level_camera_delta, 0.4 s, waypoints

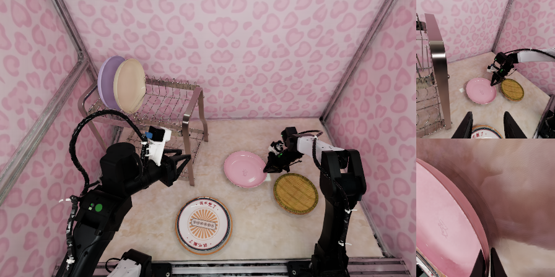R 252 863 518, -51 86 1, 86 50 -11, 5. L -80 506 354, 70 28 66, 72 -26 -64, 38. Camera 895, -1 77 64, 100 1 0

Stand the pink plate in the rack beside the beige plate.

R468324463545497493495 L500500500500500500501
